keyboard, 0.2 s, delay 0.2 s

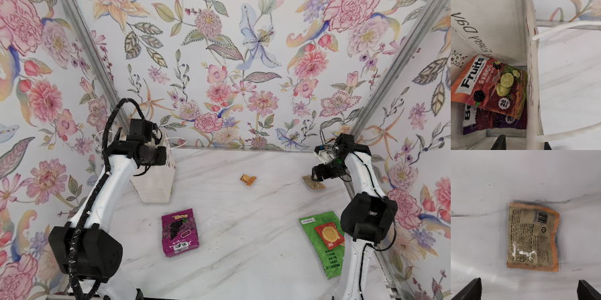R 435 739 543, -10 96 27, 96 2 29, 80. L -257 583 517, -1 79 61, 100 1 1, 27. Camera 834, 0 72 69, 100 0 0

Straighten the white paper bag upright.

R> r2 s1
